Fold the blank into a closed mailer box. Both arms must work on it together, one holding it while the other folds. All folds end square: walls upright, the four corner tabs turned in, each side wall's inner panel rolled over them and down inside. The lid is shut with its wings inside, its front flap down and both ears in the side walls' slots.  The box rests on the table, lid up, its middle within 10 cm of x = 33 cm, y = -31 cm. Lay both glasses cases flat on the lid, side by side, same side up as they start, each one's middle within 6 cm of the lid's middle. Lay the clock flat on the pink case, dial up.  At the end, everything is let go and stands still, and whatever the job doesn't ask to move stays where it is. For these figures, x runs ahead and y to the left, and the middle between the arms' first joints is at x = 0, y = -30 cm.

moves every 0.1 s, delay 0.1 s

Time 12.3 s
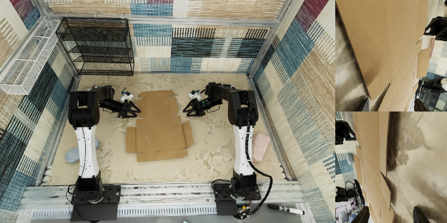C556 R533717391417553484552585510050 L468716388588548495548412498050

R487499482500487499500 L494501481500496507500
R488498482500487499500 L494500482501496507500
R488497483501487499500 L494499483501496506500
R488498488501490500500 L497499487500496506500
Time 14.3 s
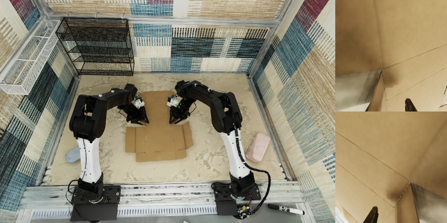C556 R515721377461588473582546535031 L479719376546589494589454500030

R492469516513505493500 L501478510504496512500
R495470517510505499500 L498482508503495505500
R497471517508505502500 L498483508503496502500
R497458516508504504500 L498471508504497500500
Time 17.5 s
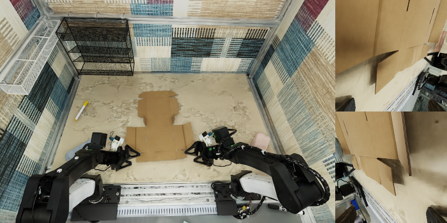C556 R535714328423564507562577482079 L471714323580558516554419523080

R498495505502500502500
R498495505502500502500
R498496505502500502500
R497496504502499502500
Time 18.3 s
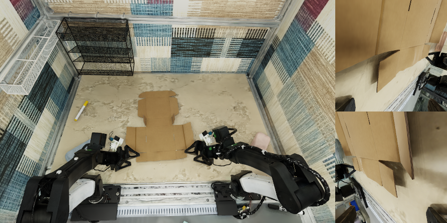C556 R535714329422562510561578484079 L470714323579558517554419523080

R494489508508506513500 L502488512512503492500
R488493512504503510500 L506490515509505493500
R484495515502501507500 L506492520509504493500
R486500510501500505500 L506494519509503495500
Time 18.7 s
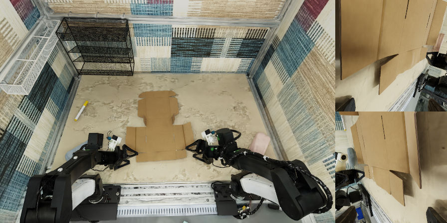C556 R534712333419555520553584486079 L469714325581556520552417520080

R488500507503499505500 L505498516509502496500
R487495508504500504500 L508497513509502498500
R484494505503500503500 L513495512507501499500
R483494502502500502500 L515496509506501499500
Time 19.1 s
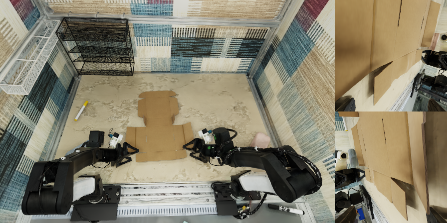C556 R531714335418553520551585487079 L470713328583552520550415517080

R484495503501501502500 L515497508504500499500
R485495504501502503500 L514497507503499498500
R485495504501502503500 L515497506502499498500
R484495505501502503500 L517497505502499497500
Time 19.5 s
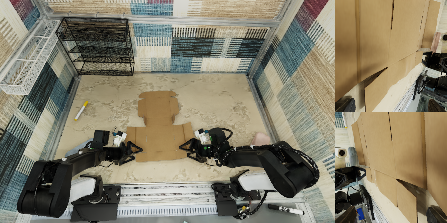C556 R527714334417553519552585488079 L474713330582553520551415514080

R483495505501502502500 L518497505502499497500
R484493506500502497493 L517495505500499502493
R486492505498502492493 L514494505498499508493
R491494504496502485481 L510493505497499514481
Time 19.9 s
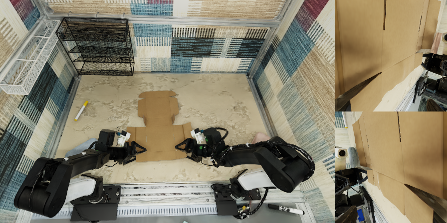C556 R522713335418554519553584489075 L478714330581556520554417514075

R498499500494503479485 L506491506496498518484
R504506495491503474477 L504491506496498520477
R509512491490503471484 L503493504495498522484
R510513490490502469479 L504495503495498523479
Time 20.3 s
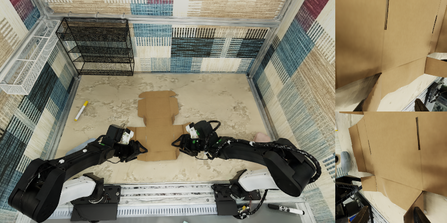C556 R517708338428567519565574487047 L480713331567572517570431517047

R510515489490502469487 L505496502494498523487
R508516490490502468494 L506497503494498523494
R507515490490502468500 L508496504494497523500
R507513491492503475500 L509496504496497516500
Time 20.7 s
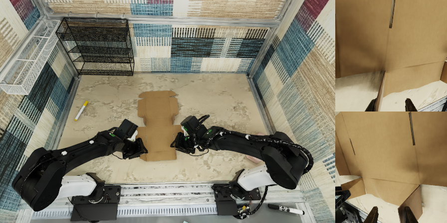C556 R515708337448584513583554483030 L481713330545589511586454520031

R508511492494503483500 L510496504498497509500
R512511491495504489500 L507496503500497502500
R510508493496503493500 L509495503
R508493494498502495500 L509479504501499496500
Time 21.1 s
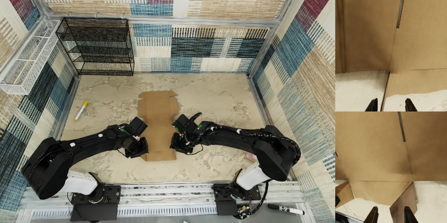C556 R516710336461592510590540480030 L481713330531595508592468523031

R507479495498502497500 L509464503502499495500
R506476489502506504500 L509460507505505494500
R506478482505510510500 L508464510508511493500
R508486472508515517500 L504473516514525493500
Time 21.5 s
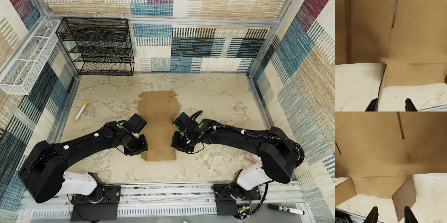C556 R516705335461591512589541479030 L480706331531595509592468521031

R508494470509520521500 L501478522519537493500
R497494477511524525540 L504478528525547491500
R485489488512526529540 L511478531529554490500
R472485499513528531530 L518485532532558488470
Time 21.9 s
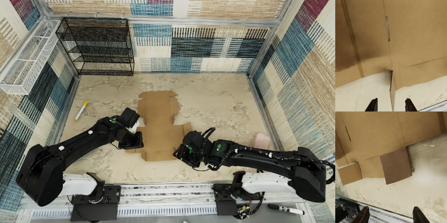C556 R519703322447581526577558474060 L475704336533594511594468490031

R468483505513530533511 L524492533534561487470
R470487511511526528506 L528501534534561487489
R475492514508522524500 L530506533535562487500
R482499517505517517500 L530507533535561486500
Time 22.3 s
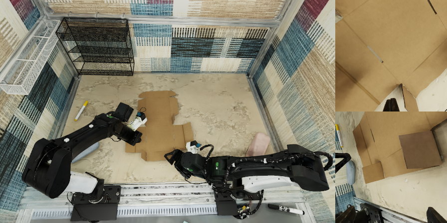C556 R510703319437564545557577470080 L476706344544589511573472438000

R486505514503511513500 L529506533536560486500
R489510510502507509500 L528502530533551485500
R492512508501505507500 L528498528529543485500
R495511507501504506500 L526499523522529486500
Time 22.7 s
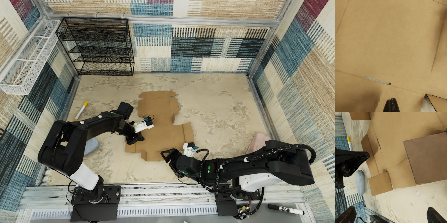C556 R506707323437557552548582468080 L478715350552585504531486406000

R497508507501503506500 L524504519516518487500
R499508506501503505500 L521505514511511488500
R500509505500502504500 L519506511508507489500
R501510504500502503500 L517506507506505490500
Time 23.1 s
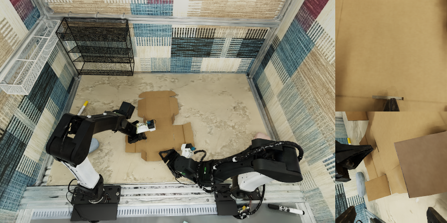C556 R504710324436555554545583468080 L481719353555583504513496401000

R502511504 L516505506505504490500
R503508502 L515502505504503490500
R503505501 L512502502503503491500
R503502500 L511502501502503492500
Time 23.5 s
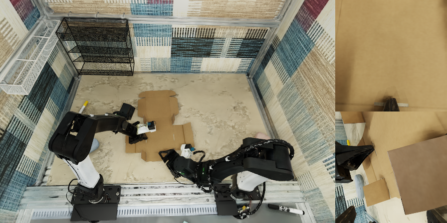C556 R503713325436554555544584467080 L482721354557582506512499401000

R503503499 L510502500501503493500
R504504499 L510502500501502494500
R504505499 L510502500501502494500
R504505499 L510502500501502494500
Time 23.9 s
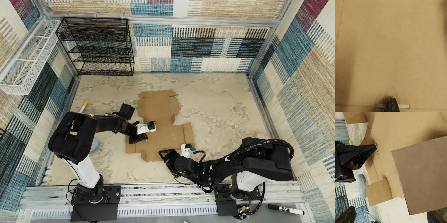C556 R503712325436553555542585468080 L482721354559581507511500401000

R502503499 L510502500501502494500
L509502500500502494500
L509502499500502495500
L509502499500502495500
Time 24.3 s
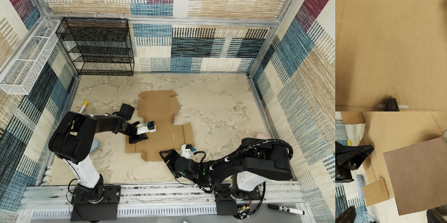C556 R504713325436554555543584468080 L482721355559580507511500401000

L509502499500502495500
L509502499500502495500
R501503500 L509502500500502495500
R501506500 L509502499500502495500
R500509500 L509502499500502495500
R500509500 L509502499500502495500
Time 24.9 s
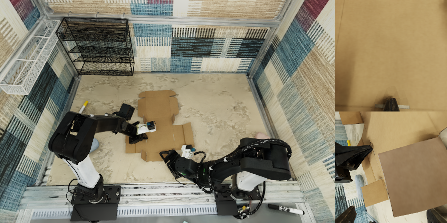C556 R504714325435553555542585467080 L482721355559580507511500401000

R502509499 L509502500500502495500
R500500500500500500500 L509502500500502495500
R500500500500500500500 L509502499500502495500
L509502499500502495500
